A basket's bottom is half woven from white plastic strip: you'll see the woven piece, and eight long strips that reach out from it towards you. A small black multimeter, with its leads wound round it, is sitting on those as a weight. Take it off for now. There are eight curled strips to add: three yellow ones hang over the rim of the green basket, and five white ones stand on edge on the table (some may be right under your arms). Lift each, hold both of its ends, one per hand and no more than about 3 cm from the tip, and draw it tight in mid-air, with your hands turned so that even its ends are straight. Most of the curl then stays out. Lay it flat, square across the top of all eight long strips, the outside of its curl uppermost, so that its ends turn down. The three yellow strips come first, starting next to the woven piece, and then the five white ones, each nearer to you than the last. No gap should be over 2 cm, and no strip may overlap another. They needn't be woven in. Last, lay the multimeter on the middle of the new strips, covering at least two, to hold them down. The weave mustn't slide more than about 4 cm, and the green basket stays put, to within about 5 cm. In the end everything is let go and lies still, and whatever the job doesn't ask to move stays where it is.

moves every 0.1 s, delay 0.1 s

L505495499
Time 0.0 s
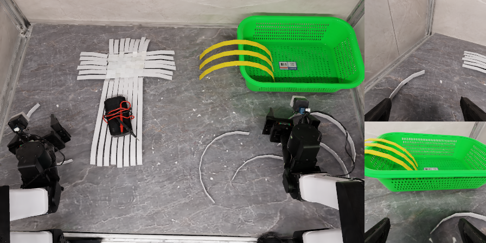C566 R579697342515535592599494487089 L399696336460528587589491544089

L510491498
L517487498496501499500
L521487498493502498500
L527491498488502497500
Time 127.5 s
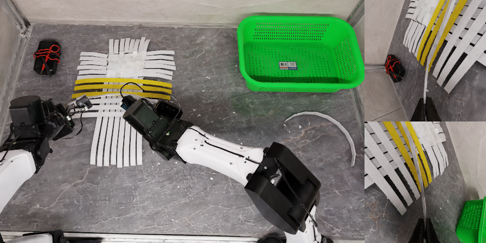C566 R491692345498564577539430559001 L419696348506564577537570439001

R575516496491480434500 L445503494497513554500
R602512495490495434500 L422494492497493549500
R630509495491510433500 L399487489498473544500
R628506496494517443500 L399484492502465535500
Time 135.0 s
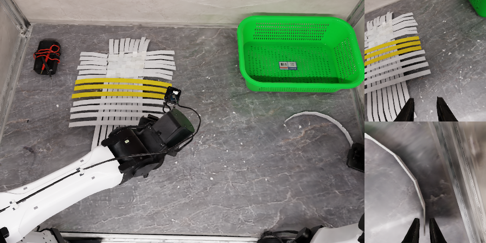C566 R629712310511595528593500462011 L491677328511574567595513470028

R500504502
R501502501
R500501500500499500489
R500501500500499500489
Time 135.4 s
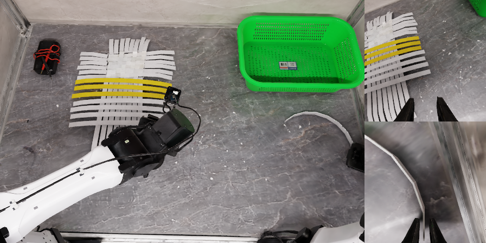C566 R629713310511595528593500463002 L491677328511574567595513470028

hold
hold
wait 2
R495485503501499500500 L499505502
R491470507502498499500 L499509505
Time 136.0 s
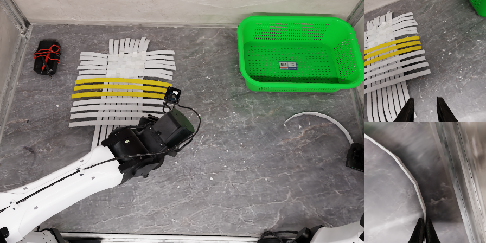C566 R629713310511595528593500463001 L491678328511574566595513470028

R468461508506492498500 L500517508
R448453510512486496500 L501522511
R433456511514484495500 L502521512
R428465510513486496500 L504517510
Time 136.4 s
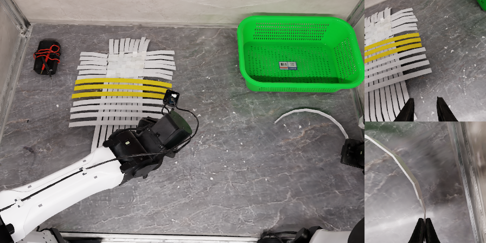C566 R616702313511592538597498477001 L489684328510575566594514470028

R428471513513488496500 L506507508502501498500
R430473516514491496500 L506501507502501497500
R432475516514494496500 L504500506
R435476517514496497500 L503501505
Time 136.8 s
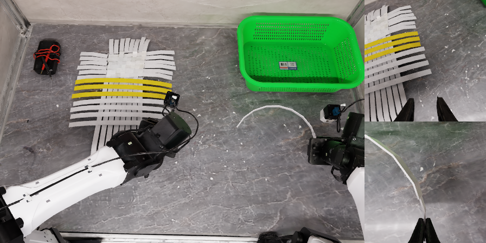C566 R589695317504586551600497499001 L490686329511574566594513470028

R436479518515497497500 L502501504
R437481519515498496500 L501501504
R437481521518497496500 L501501503
R438480524520497496500 L501502502
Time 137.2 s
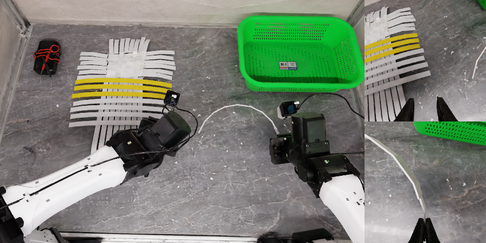C566 R563692320496581559599493515001 L491685330512574567595512470028

R446483525522495496500 L501502501
R453485526524493497500
R472485523523495498500
R486485519520497499500
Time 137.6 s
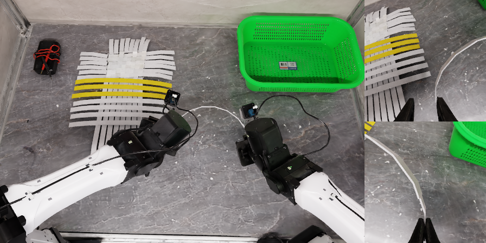C566 R546694323491572568595486528001 L491686331512574566594512469028

R496482517516500500500
R498481514512501501500
R498482512510502501500
R499485509508502501500
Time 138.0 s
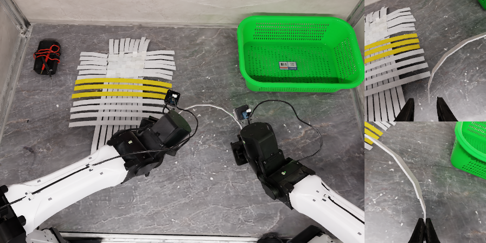C566 R545693325490567574594483528001 L491686331512574566594512469028

R500486507507502501500
R500489505505502501500
R500492503503501501500
R500494502
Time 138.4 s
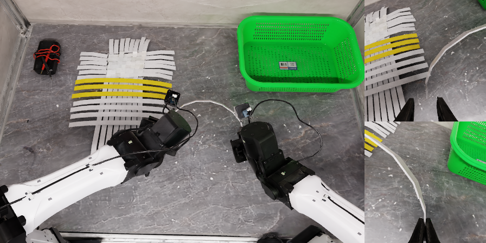C566 R545691327491563577595482526001 L491686331512574566594512469028

R500495501
R500496501
R500498501
hold
